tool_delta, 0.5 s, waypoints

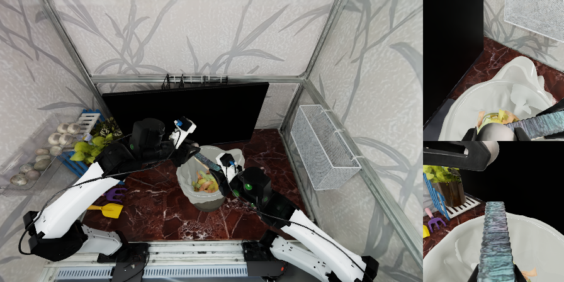R 12 551 333, -71 22 66, 68 0 73, 23. L -60 477 379, 73 47 50, 58 -3 -81, 33. Camera 894, 0 76 65, 100 0 0

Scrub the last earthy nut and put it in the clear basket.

R495506494500498500477 L476459452532500484467
